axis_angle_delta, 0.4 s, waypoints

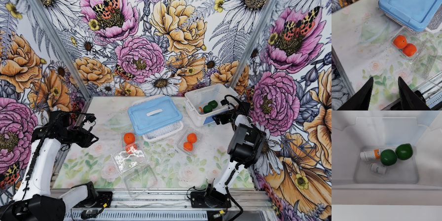R 473 -438 107, 69 27 -67, 38 -93 1, 93. L 247 305 209, 45 -27 -85, -51 -86 0, 51. Camera -123 -68 867, 64 -1 -76, 0 -100 1

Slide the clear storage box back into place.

right position: 2.0 0.9 -0.1; rotation: 0.86 -0.22 -0.47 0.5; gripper: 9.4
left position: 0.0 0.0 0.0
